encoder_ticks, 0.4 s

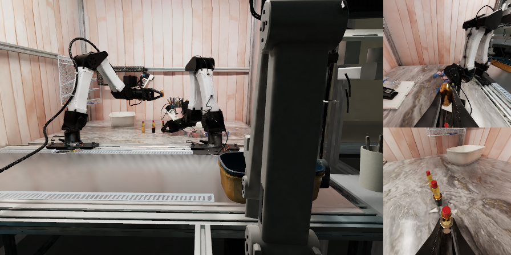R joints 26 114 27 60 -36 -14, 306 -45 22, 40 85 -35, 90 -44 -4, 19. L joints -27 108 58 47 72 2, 315 -32 211, -14 -99 -3, -99 14 3, 18. Camera -974 -237 278, 98 3 -19, 3 -100 0
2344,3340,2354,2734,1641,1884,19,1744,3273,2707,2582,2862,2066,18

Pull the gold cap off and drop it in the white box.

2351,3391,2347,2823,1667,1900,0,1745,3270,2708,2586,2864,2066,0
